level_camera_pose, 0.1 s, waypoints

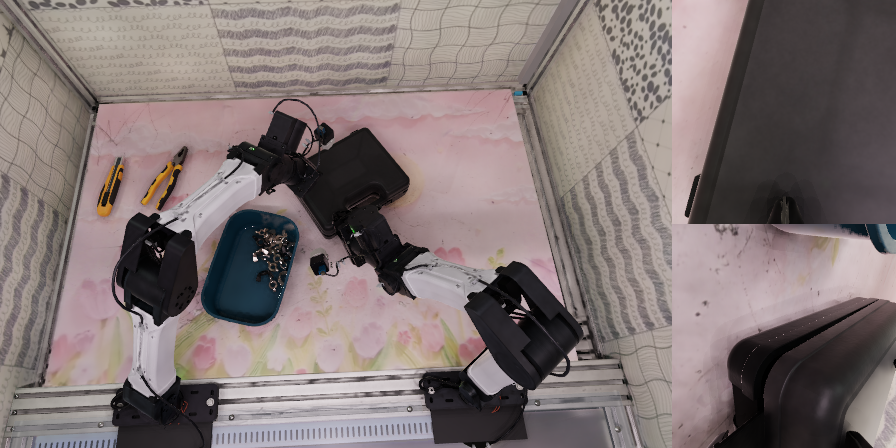R 16 866 350, -43 66 62, -37 -75 55, 59. L -58 842 467, 35 85 39, 70 3 -71, 0. Camera 924, 0 92 38, 100 0 0
R504716337457566562463425555059 L485710367535585539570503429000

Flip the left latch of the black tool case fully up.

R506720335464577553456436563053 L484716362531590531570500429000
